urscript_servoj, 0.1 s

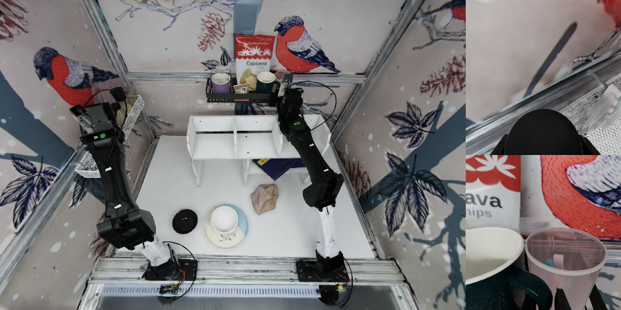R joints 20 133 146 -8 19 -2, 642 -141 431, 100 1 8, 1 -100 1, 14. L joints 25 96 116 -54 -30 -18, 361 562 395, 44 76 -48, 86 -51 -2, 52. Camera -115 60 889, 63 0 -78, 1 -100 0
servoj([0.3404, 2.3279, 2.5555, -0.1428, 0.3277, -0.0281]) # right
rq_move(220) # right
servoj([0.4305, 1.6709, 2.0277, -0.9493, -0.5239, -0.3104]) # left
rq_move(123) # left

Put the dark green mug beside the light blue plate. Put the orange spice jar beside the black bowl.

servoj([0.3363, 2.3289, 2.5505, -0.1377, 0.3257, -0.0274]) # right
rq_move(248) # right
servoj([0.4313, 1.6709, 2.0277, -0.9488, -0.5220, -0.3099]) # left
rq_move(148) # left
